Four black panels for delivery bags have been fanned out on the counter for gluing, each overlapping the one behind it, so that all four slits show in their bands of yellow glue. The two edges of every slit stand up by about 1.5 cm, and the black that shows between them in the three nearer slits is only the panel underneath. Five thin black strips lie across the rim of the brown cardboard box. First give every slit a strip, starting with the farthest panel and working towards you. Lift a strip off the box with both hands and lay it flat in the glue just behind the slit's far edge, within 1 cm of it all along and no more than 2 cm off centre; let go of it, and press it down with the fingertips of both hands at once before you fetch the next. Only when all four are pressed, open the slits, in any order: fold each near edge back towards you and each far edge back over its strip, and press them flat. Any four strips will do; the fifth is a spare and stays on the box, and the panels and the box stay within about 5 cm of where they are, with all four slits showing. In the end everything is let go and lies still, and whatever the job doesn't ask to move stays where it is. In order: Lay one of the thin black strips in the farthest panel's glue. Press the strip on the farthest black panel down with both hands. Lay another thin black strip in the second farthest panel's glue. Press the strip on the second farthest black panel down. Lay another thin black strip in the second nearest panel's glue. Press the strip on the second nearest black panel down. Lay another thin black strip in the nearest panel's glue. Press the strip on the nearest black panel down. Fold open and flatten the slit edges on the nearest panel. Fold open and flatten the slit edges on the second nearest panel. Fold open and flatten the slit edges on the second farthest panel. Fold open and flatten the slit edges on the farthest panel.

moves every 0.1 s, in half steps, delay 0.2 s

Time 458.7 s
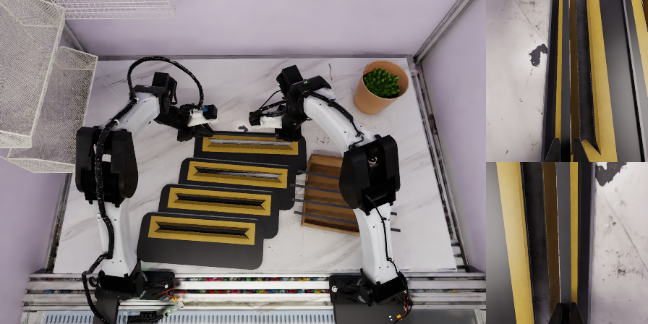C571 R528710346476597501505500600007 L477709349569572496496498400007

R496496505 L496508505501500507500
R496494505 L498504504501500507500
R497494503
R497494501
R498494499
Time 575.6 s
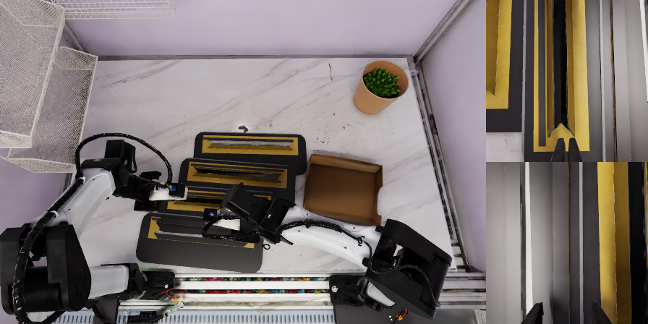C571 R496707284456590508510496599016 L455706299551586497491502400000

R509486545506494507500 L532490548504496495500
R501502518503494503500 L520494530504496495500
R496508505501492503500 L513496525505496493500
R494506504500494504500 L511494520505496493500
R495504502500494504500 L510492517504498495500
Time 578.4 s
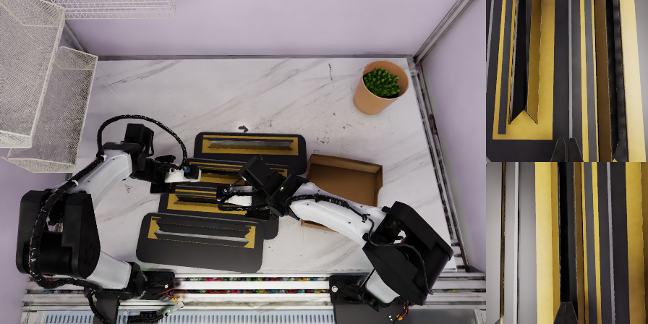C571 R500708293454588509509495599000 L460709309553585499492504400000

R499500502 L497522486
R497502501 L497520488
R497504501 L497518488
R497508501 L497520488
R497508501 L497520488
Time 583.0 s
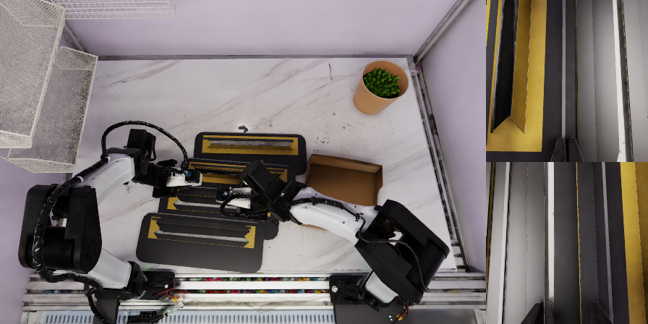C571 R498711295448584514509489599039 L461713307554584498493503400000

R533538479495502481500 L494508493496500505500
R534538477495502481500 L494508493496500505500
R533538479495502481500 L494508493496500505500
R533538479493502480500 L492508492496500505500
R533540479493502480500 L492508492496500505500
R533538479493502480500 L494508493496500505500
R528530475491502481500 L495504496
R524522473486500483500 L494498499500500504500
R520506483487500486500 L494488504
R512490492487502490500 L495480507503500503500
R512480497489502491500 L494468504
R507470499492502494500 L495456502500500504500
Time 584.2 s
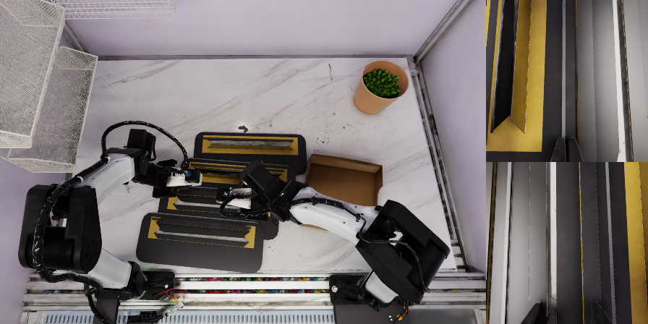C571 R499711294451586512508491599039 L461713307554584498493503400000

R499456502 L497442512505500504500
R496446505499498502500 L500428530512500503500
R504450517498494504500 L509436550513498501500
R514454528498492504500 L517448562508496501500
R534464558498494504500 L537464577504498502500
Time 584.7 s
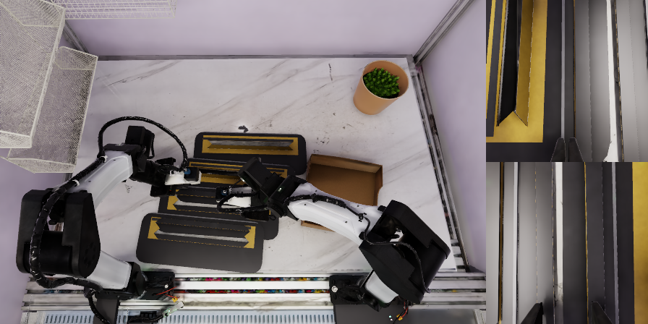C571 R500709293455589508507495600039 L461708309553585498494502400000

R549470579 L555478586497500501500
R552478592499498502461 L559486586497502501500
R552490592500500500461 L557486581500502500500
R535500561500498500485 L540488558
R520504535499498502500 L527492540504502500500
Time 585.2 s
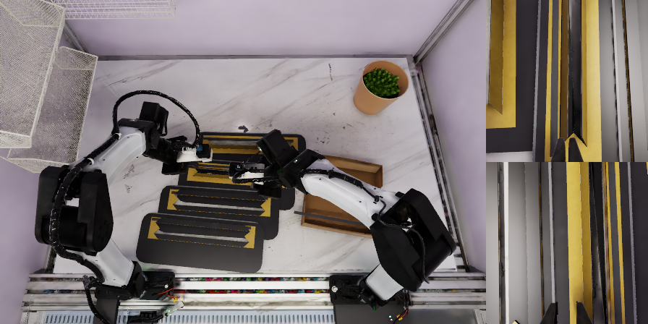C571 R510704311454588510511494599000 L470706324553585497492501400000

R506508511 L513496521
R495508502 L508496517
R494506499 L508492517506500501500
R494506498497496501500 L508492517506500501500
R497506497 L507492514506502501500
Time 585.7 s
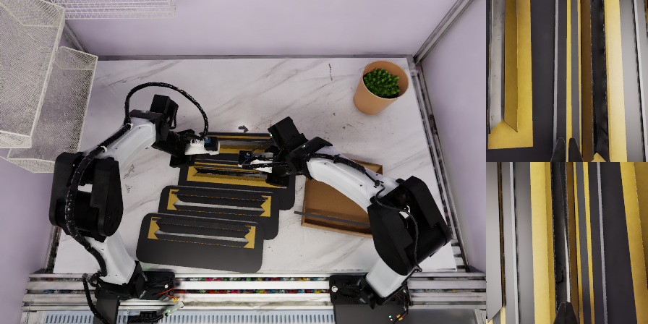C571 R513706316454588510511494599000 L472708327552585495492499400000

R498506495 L506490516506502501500
R497500497 L506488516507502499500
R495498496 L506486516509502499500
R495498496 L506484516509502499500
R497498497 L506484516509502499500
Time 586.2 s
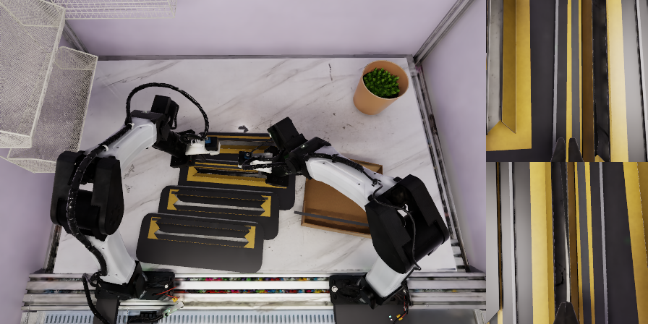C571 R513707315454588510510494599000 L472709327552585495493498400000

L506484516507502499500
L505484515507502499500
L503486512506502501500
R497496503 L502494505
R497496503 L502496501
R498498504 L500496500
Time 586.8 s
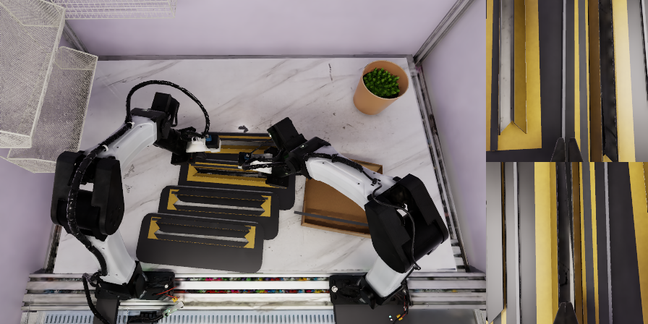C571 R513707315454588508510496599000 L473708329552585497492501400000

L499496502
L499496502
L500496500
hold
hold
hold
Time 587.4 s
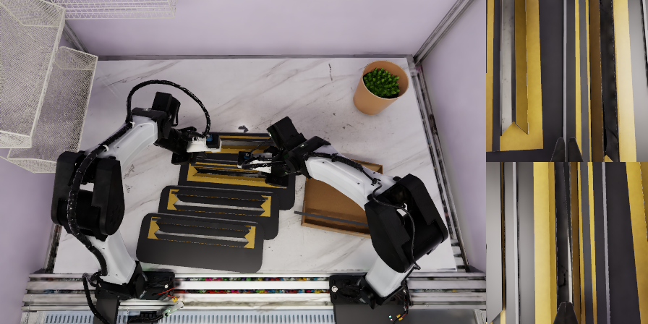C571 R513707315453588508510496599000 L473708329552585497492502400000

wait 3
R500502500 L500504500
R498502499 L500510504503500499500
R499504497 L500516500
R500506496 L499522497500500500500
R501506498 L498524495
R501506498 L500522496
R503508497 L498524495
R502508496 L497528492
R503508497 L498528490
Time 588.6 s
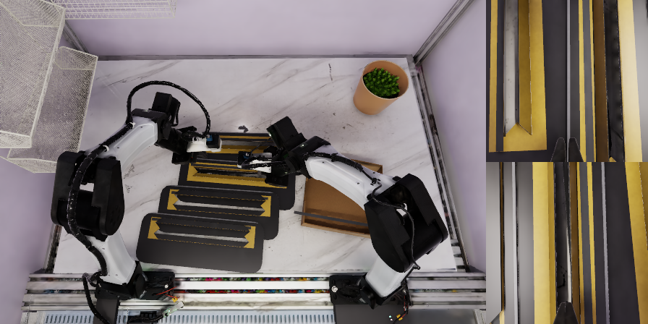C571 R513707315453588509510495599000 L473708330552585499492504400000

R502510496 L498528490
R503512497 L498526490
R503514497 L498526490
R502512496 L498528490
R501510498502500501500 L497528492
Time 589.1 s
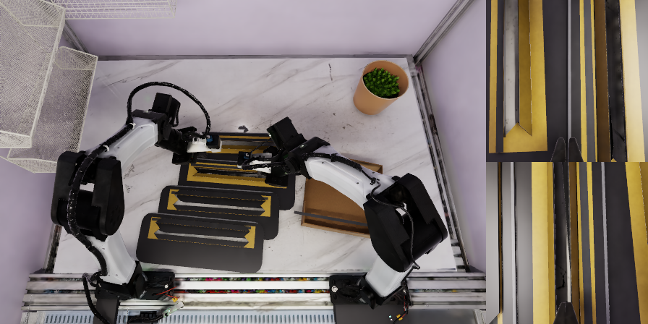C571 R513708315453588509510495599000 L473709330552585499492504400000

R501510498 L499528493
R501512498 L498526495
R500508500 L499526493
R500506500500500500500 L498526490494500499500
R501504498 L498528490493500501500
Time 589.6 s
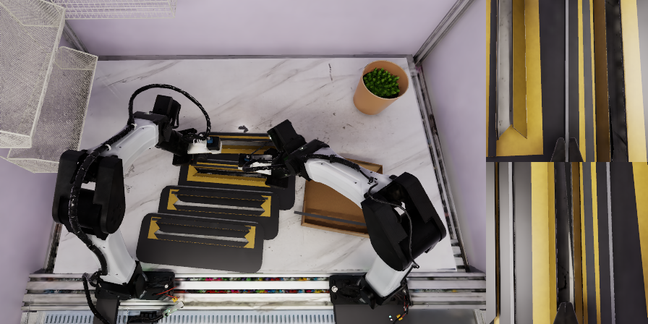C571 R513710315453588509510495599000 L473711329552585499492504400000

R501504498 L498526490493500501500
L497522492494500499500
L499518493
L498516495
L498516495
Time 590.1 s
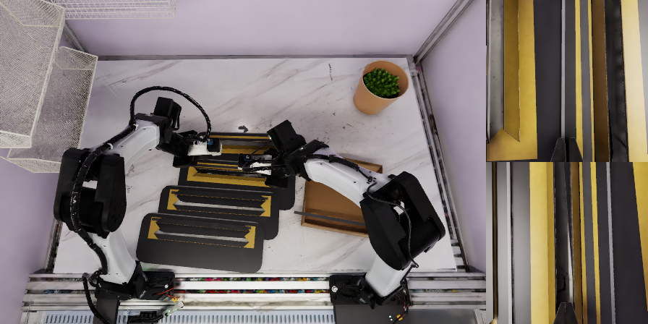C571 R513710315453588509510495599000 L473713329552585498492502400000

L498514495
L498512495
L499512493
L501512494
L501510494
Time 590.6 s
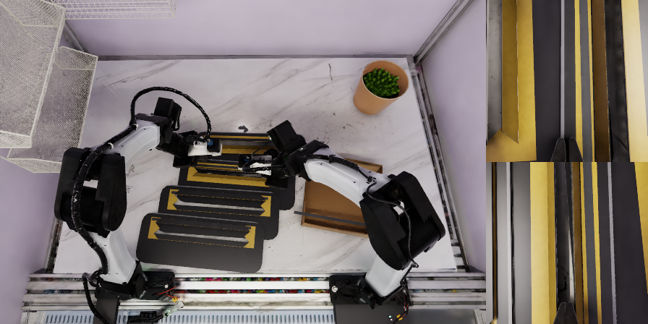C571 R513711315453588509510495599000 L473713329552585497492502400000

L499510493
L496510494
L496510494
R500500500500500500539 L496510494
R500500500500500500539 L496510494
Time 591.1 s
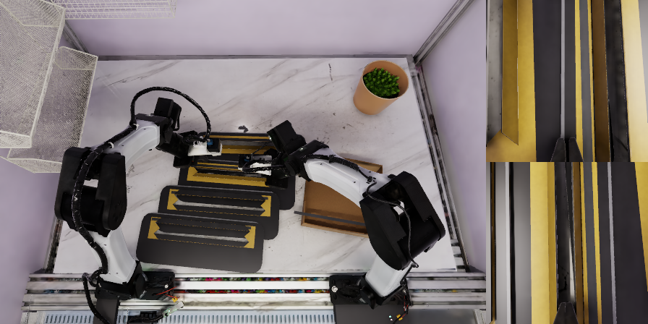C571 R513711315453588509510495599000 L473713329553585497492502400000

R501500498498500499524 L496510494
L496510494
L496510494
L496510494
R500500500 L496510494
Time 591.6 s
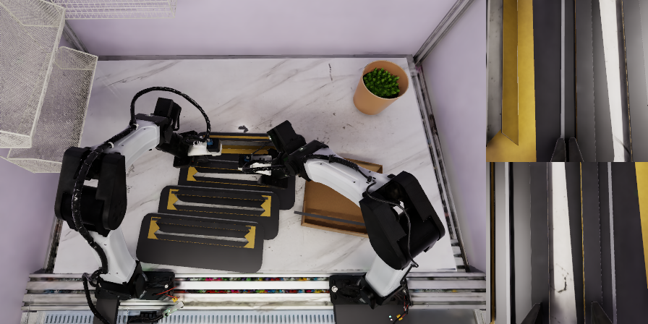C571 R513711315453588509510495599039 L473713329553584497492502400000

R499502502502502501500 L496510494
R499504502 L496510494
R500506500500500500500 L496510494
R501510498 L496510494
R502514496 L496510494
R506524492497502497500 L496510494
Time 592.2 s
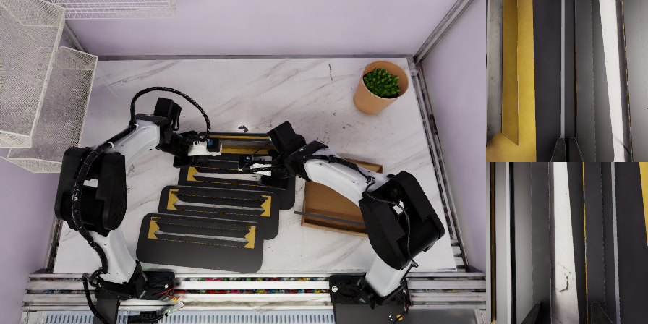C571 R513711315453588509510496599039 L473713329553584497492502400000

R508534486493502495500 L496510494
R510536487493502495500 L496510494
R511536489496502494500 L496510494
R513536490501502494500 L496510494
R515536491506502492500 L496510494
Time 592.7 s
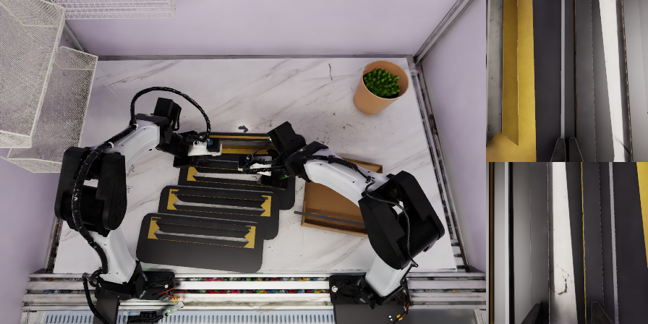C571 R513712315452587509510495599039 L473713329553584497492502400000

R517536486505502489500 L496510494
R518536479501502487500 L496510494
R516536478499502487500 L496510494
R516536478497502486500 L496512494498500506500
R516536478495502485500 L495512496498500506500
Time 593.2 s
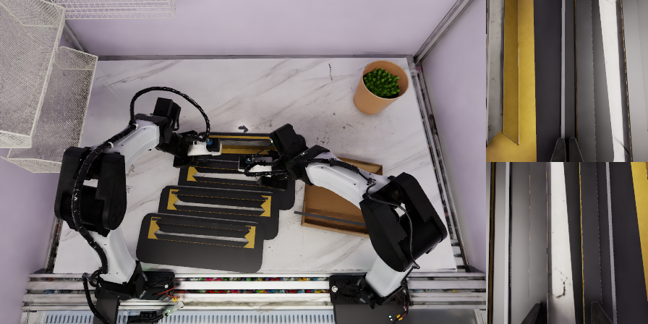C571 R512712315449585513510491599039 L473713329554584497492502400000

R516536478495502485500 L496512494498500506500
R518536479495502485500 L496510494498500506500
R518536479495502485500 L494512493498500506500
R518536479495502485500 L494512493498500506500
R518536479495502485500 L496512494498500506500
R518536479495502485500 L494512493498500506500
R518536479495502485500 L496510494498500506500
R514528478490502487500 L494506498
R513520475488500488500 L496500500500500504500
R509504484489500491500 L497490503
R503488499490502493500 L498480506505500504500
R504478502492502494500 L497468503502500505500
R503468503495502496500 L497458501
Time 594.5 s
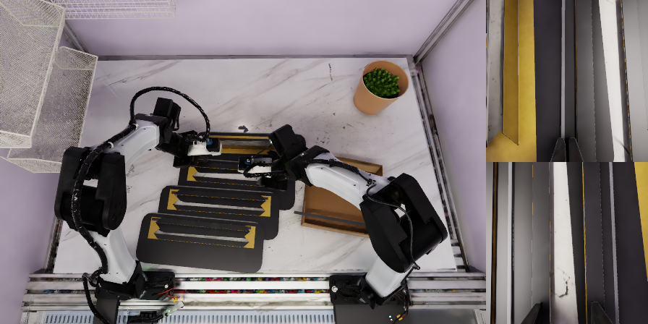C571 R513712314452587510509493599039 L473713329554584497492502400000

R502460505 L497446507
R499454506500500500500 L501432518507498503500
R504456521499496502500 L510432539508496501500
R510460533499492502500 L515438552506494501500
R526468567497490501500 L528448577504492502500
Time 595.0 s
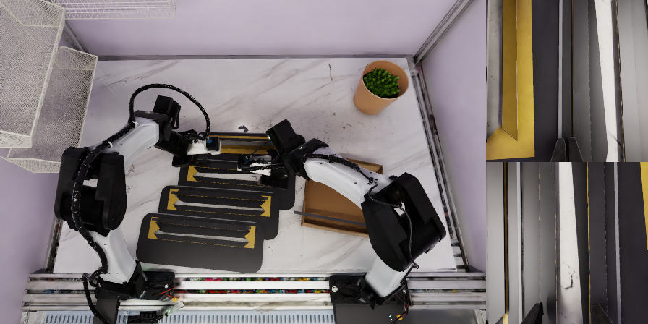C571 R513708314454589506508497600039 L473710329552585495492499400000

R541484592494490499500 L538468590497492503500
R549496605494492499461 L542484590495492502500
R550498602497492501461 L540486584497490503500
R535500571499492502485 L529484560499492502500
R521502548501494503500 L521482544502492501500
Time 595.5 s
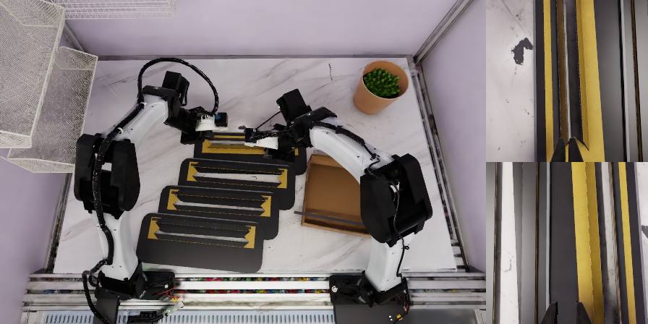C571 R520705335453588505507498600000 L480708348553585498494502400000

R508506517499494502500 L511486520
R501510503 L506490511
R499506497 L505490509
R498506499 L506490507
R498504499 L505488509
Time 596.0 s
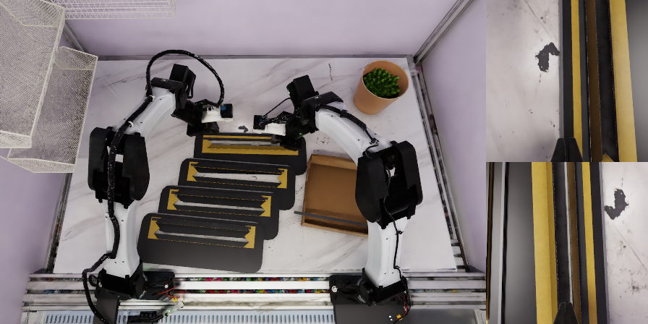C571 R523707341453588505506498600000 L481709352553585498496501400000

R498504499 L504488506
R499504497 L504486506
R499504497 L504486506
R499504497 L504484506
L504484506
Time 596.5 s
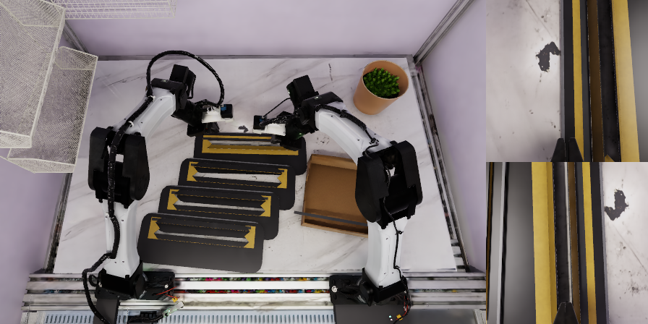C571 R523707341453588505506498600000 L481710352553585499496501400000

L504484506
L504484506
L504484506
L502484505
L501484507
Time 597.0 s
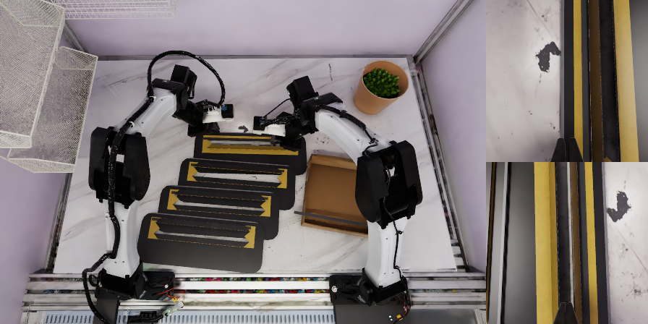C571 R523707340452588505505497600000 L482710352552585499498500400000

L501484507
L502484505
L502484505
L500484504
L500486504
L500492504
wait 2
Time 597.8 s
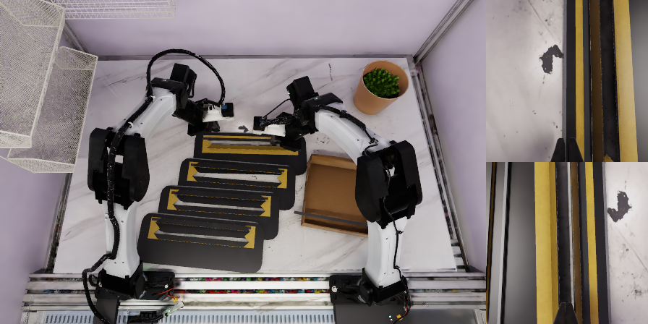C571 R523708340452588504505498600000 L482708352552585501498502400000

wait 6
R500502500 L500508500
R500504500 L501514503
R500506500 L500520500
R501506498 L500524496
R500504500 L500526496
L499528493
R500500504 L498532490493500501500
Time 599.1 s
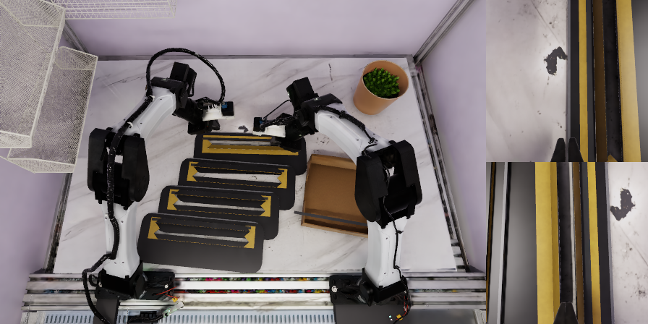C571 R523709340452588504505498600000 L482708353553585502498504400000

L497534488493500501500
L497536486493500501500
R499500502 L497536486493500501500
R499504502 L497536486492500503500
R499506502 L497534488492500503500
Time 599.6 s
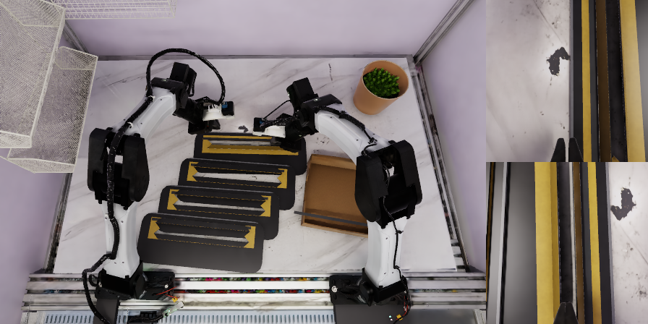C571 R523709340452588504505498600000 L482709354553585503498504400000

R499508502 L497534488493500501500
R500510500 L497534488493500501500
R500510500 L497536488493500501500
R501512498 L497540486490500502500
R501508498 L496544483490500502500
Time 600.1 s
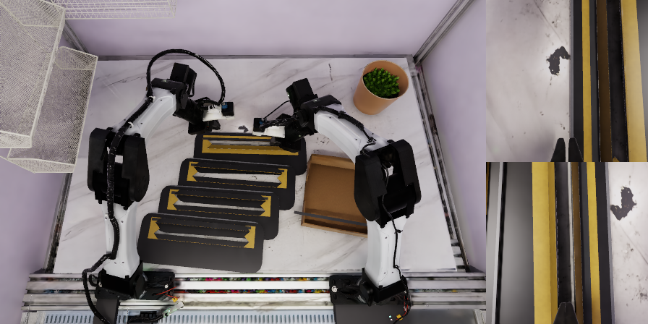C571 R523710340452588504505498600000 L482709354553585503498505400000

R501506498 L496548483488500502500
L497550481488500502500
L496548483488500503500
L496542483490500502500
L497536486490500502500
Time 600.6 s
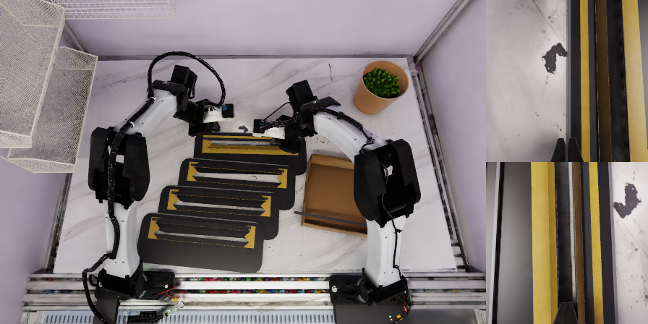C571 R523711340452588505505497600000 L482711353553585502498504400000

L497534486492500503500
L497532488493500501500
L497532488493500501500
L498528488493500501500
L499518493
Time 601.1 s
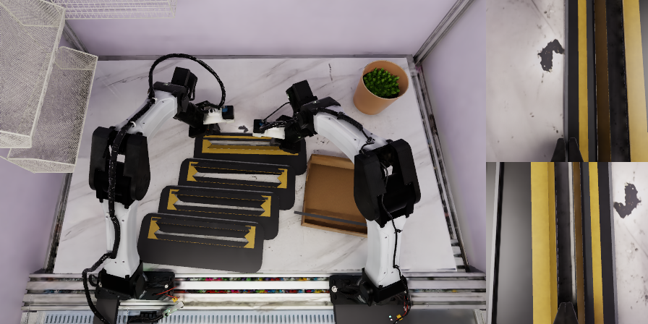C571 R523711340452588505505497600000 L482714352552585500498502400000

L499514493
L499514493
L498514495
R501500498498498499539 L498514495
R501500498498498499539 L498514495
R502500501498498499524 L498514495
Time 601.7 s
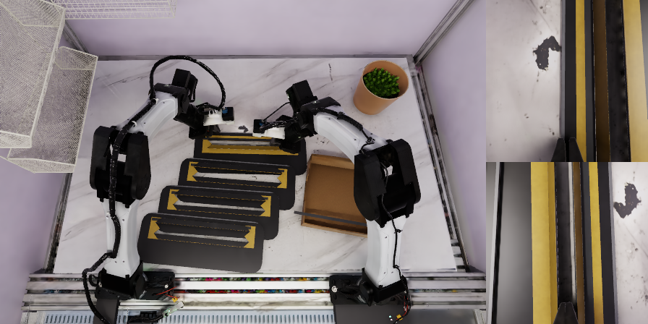C571 R523711340452588505505497600015 L482714352553585500498502400000

L498514495
R498496506 L498514495
R497496507 L496514494
R497498507 L496514494
R498500506504500502500 L496514494
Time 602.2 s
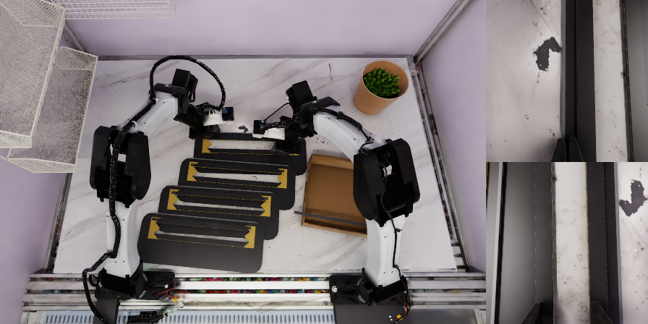C571 R523712340453588503504499600039 L482714352553585500498502400000

R499502502 L496514494
R499506497 L496514494
R500512496500500500500 L496514494
R501518492 L496514494
R506530485494502498500 L496514494
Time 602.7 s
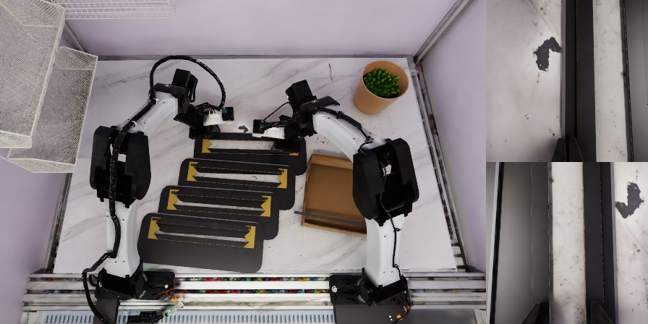C571 R523712340452588504504498600039 L482714352553585500498502400000

R509542480491502496500 L496514494
R510542482492502494500 L496514494
R511544485494502493500 L496514494
R512544488499502493500 L496514494
R512544488505502493500 L496514494
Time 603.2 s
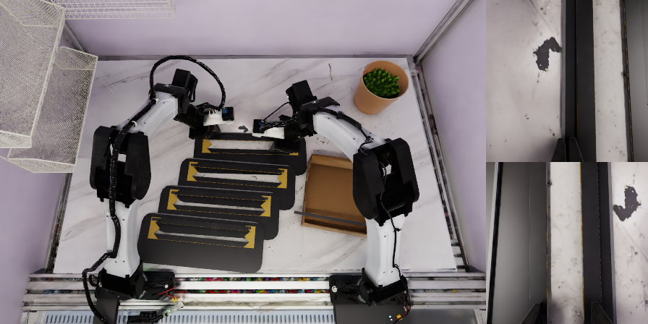C571 R522712341451587504504497600039 L482714352553585500498502400000

R515544480502502490500 L496514494
R518544473498502488500 L496514494
R517542475497502488500 L496514494
R516544472495502487500 L496514494
R515544474493502486500 L496514494
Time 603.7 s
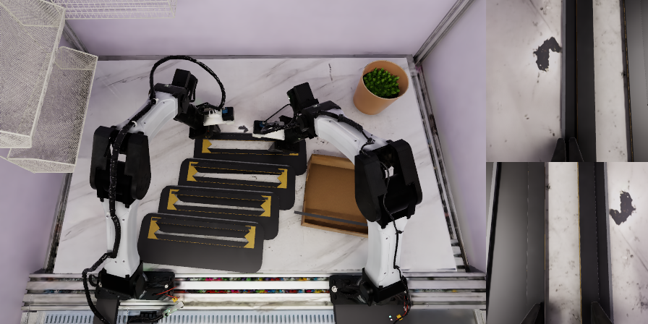C571 R522712341448585509504492600039 L482714352553585500498502400000

R516544472491502485500 L496514494
R516544472490502487500 L496514494
R516544472490502487500 L496514494
R516544472490502487500 L496514494
R516544472491502485500 L496514494
R516544472491502485500 L496514494
R516544472491502485500 L496514494
R515534469487502486500 L497508497
R514522467483502488500 L498500499
R510506481487502490500 L499490506502500501500
R508490497491502492500 L499478513
R507484499492502492500 L499474508
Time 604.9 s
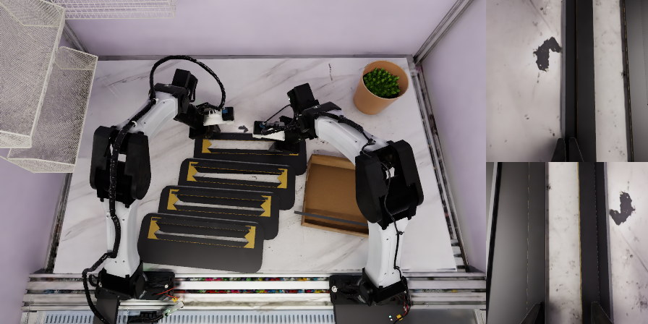C571 R522712340449586508504493600039 L482714352553585500498501400000

R506480496492502492500 L497468503499500502500
R511462485490502493500 L496440494497500503500
R514442478488502493500 L495414487492500503500
R512406481492502494500 L496372494
R508372486 L498340495
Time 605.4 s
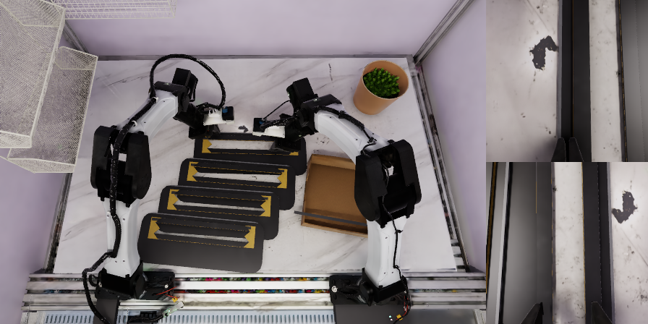C571 R523708339452588502504500600039 L482712351551586496498497400000

R511358489506498501540 L494332493508502497540
R516356483511498505540 L488336486512504492540
R546390452508496508535 L458366456509506489540
R568420431505494509515 L435384438508508486540
R599452412499496508508 L406408421506506485540
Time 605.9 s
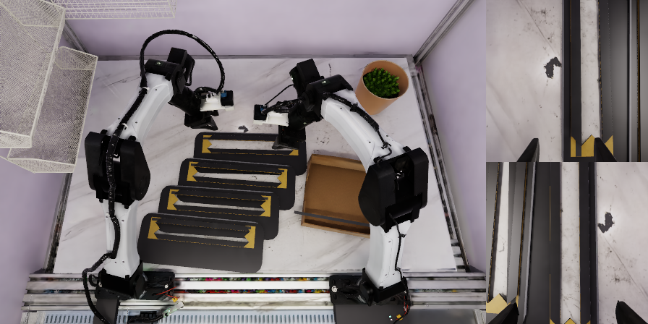C571 R523688338451587503502498600086 L481693351551586495496497400047

R611468404496498509500 L390426416504502484527
R596480422501500509500 L401442432506502485511
R579486442505500509500 L419452450511500485500
R546490463506498507500 L453458471512502488500
R524496475504498506500 L477460477511502489500
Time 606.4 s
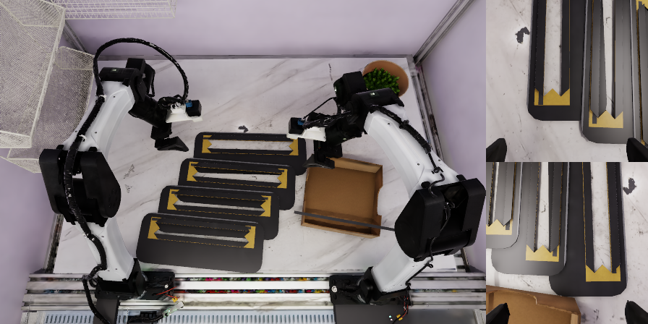C571 R545684323448586501505502600093 L460688337556583493498493400092

R507492483505498504500 L496454490513504490500
R501488487505498504500 L501450492512502492500
R501484494507500505500 L503446497514502493500
R501482494507500505500 L503446497514500493500
R501482494507502503500 L503446497514500493500
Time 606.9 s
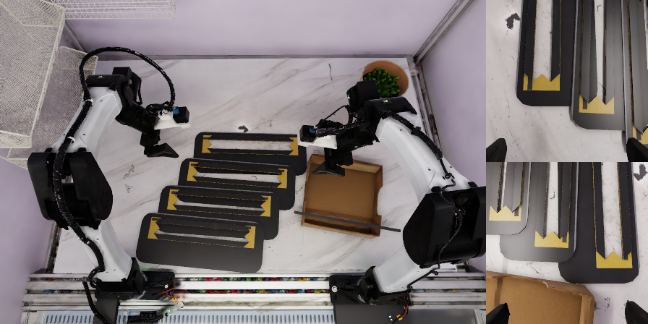C571 R547686321447585500503503600093 L457690335557582492498492400092

R501482492506502502500 L503448499514500493500
R500484496 L502452501511500494500
R500490500 L500470500507500494500
L498486499
L499496502
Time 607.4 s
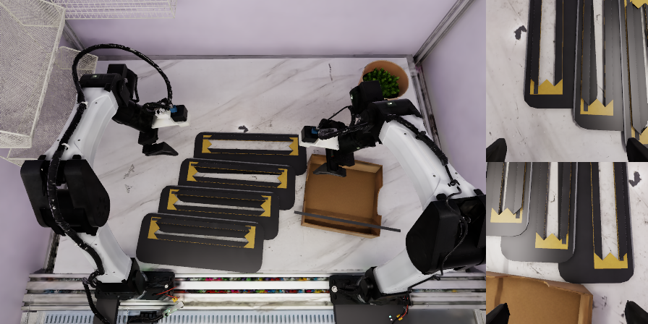C571 R547683320446584503503499600093 L457684334559581497497498400092

L499496502
hold
hold
hold
hold
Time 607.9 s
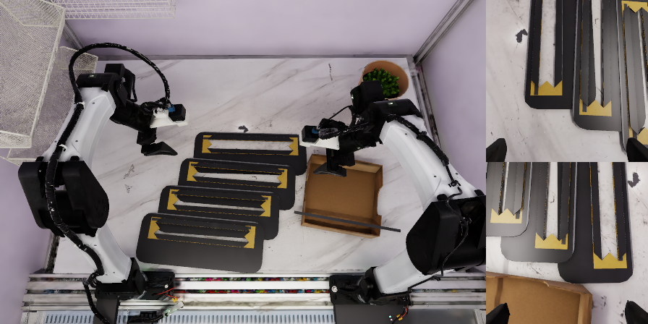C571 R548683320446584503504499600093 L457683334560580497497498400092

hold
hold
hold
hold
hold
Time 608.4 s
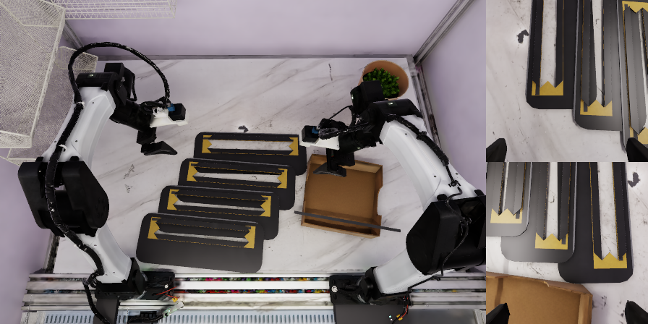C571 R548683320446584503504499600093 L457683335560580497497498400092

hold
hold
hold
hold
hold
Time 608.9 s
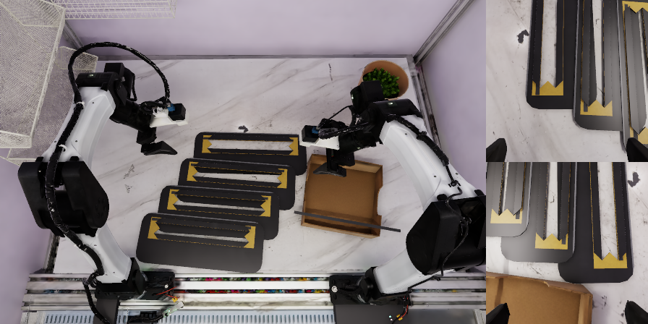C571 R548683320446584503504499600093 L457683335560580497497498400092

hold
hold
